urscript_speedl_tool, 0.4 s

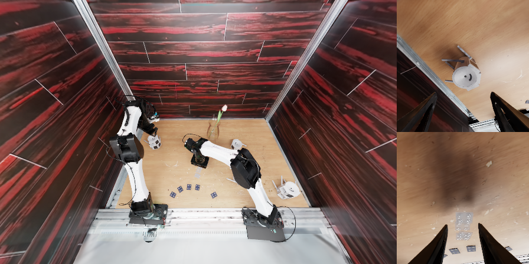R 6 761 325, 0 100 -1, 94 0 -33, 53. L -340 639 514, -1 100 7, 85 5 -53, 93. Camera 795, 0 78 63, 100 1 0

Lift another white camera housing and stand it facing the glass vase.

speedl(in_tool([-0.001, -0.001, 0.000, 0.00, 0.00, 0.00]), a=5) # right
rq_move(123) # right
speedl(in_tool([0.000, 0.000, 0.000, 0.00, 0.00, 0.00]), a=5) # left
rq_move(0) # left
